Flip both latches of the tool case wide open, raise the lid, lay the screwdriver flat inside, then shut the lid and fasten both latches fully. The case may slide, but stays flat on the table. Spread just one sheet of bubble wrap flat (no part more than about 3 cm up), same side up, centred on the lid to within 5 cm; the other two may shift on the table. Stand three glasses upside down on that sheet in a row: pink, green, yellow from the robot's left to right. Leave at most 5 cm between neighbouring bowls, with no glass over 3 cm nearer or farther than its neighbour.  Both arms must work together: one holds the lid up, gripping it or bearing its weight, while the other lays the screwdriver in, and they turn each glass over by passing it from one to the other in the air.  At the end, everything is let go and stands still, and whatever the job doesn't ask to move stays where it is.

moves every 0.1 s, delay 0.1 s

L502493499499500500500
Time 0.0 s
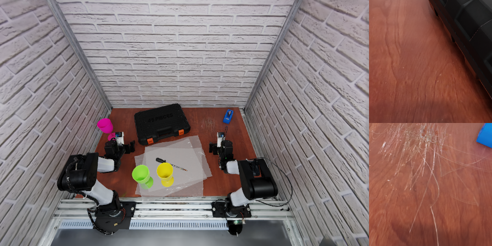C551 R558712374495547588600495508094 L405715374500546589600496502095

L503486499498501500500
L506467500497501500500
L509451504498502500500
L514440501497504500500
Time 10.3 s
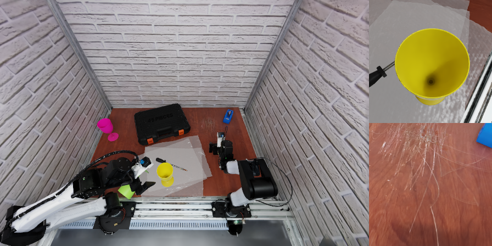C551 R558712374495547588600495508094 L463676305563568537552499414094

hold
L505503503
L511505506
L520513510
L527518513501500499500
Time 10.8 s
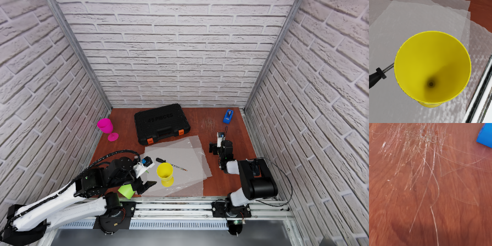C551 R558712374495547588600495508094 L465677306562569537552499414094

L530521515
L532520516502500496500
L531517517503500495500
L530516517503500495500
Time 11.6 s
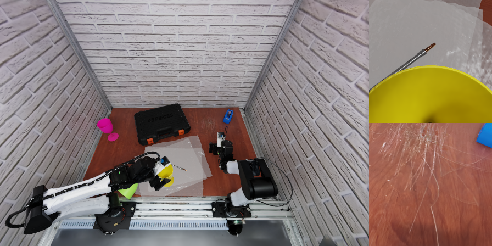C551 R558712374495547588600495508094 L479693314560571536552500415094

L503497502
L501498501
hold
hold
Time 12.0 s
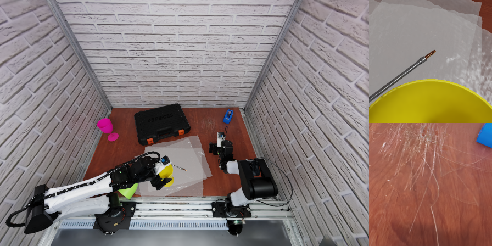C551 R558712374495547588600495508094 L480693314562569537552499415094

hold
L499500500500501500479
L499500500500501500479
L499500500500501500488
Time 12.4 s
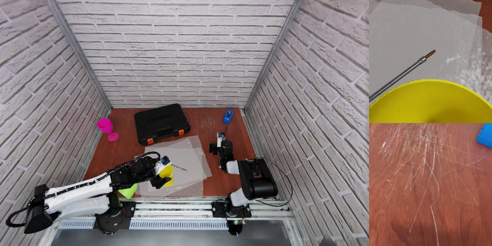C551 R558712374495547588600495508094 L480693314562569537552499415083

L499500498500501501492
L498491498499501501492
L496482498499500502492
L495466502
L495451506500498501490
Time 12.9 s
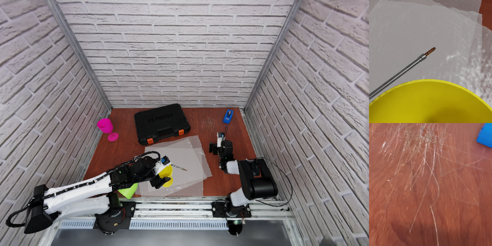C551 R558712374495547588600495508094 L479692314560571536552500414081

L491445520500493500490
L485451529500488501490
L474461540498483502490
L467465545498480502500
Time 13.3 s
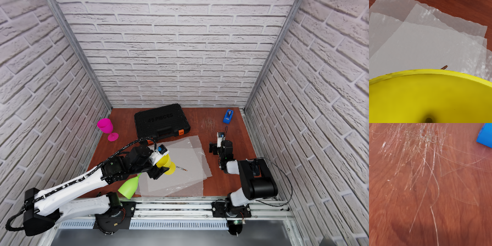C551 R558712374495547588600495508094 L477675322559569543559499420075

L455467551499476502500
L447469553499474501500
L438475551499472500508
L432479549500471500500
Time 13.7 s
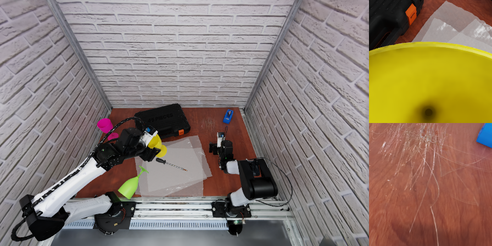C551 R558712374495547588600495508094 L461665340543570558580499441075

L427487541500472500500
L425492537501472500500
L422497529502472500500
L421501523502472499500
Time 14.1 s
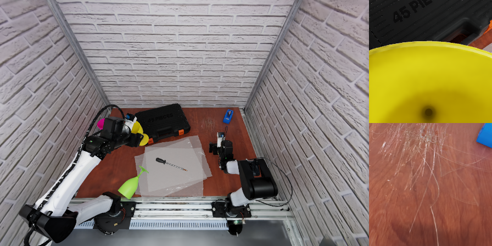C551 R558712374495547588600495508094 L435663354519570569596500474075

L420506516503473499500
L419512510503473500500
L421515501504474500500
L422513495505474501500
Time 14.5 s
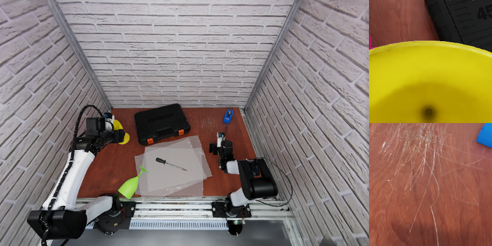C551 R558712374495547588600495508094 L406669357494572569600500509075

L424514487506474501500
L425514482506474502500
L433516477506476502500
L439515476506479502500
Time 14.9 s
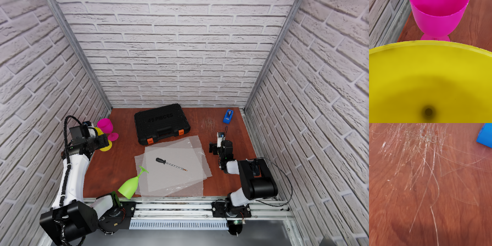C551 R558712374495547588600495508094 L380678350472572563591500541075

L455512481506484503500
L467509487506489503500
L482507497505495504500
L490508503505499503500
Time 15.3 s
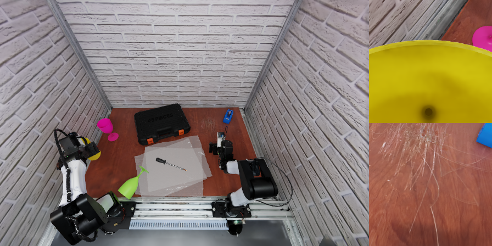C551 R558712374495547588600495508094 L366687341460572556581500558075

L494507505505500503500
L495507505505500503500
L496505506504501503500
L496504506504501503500
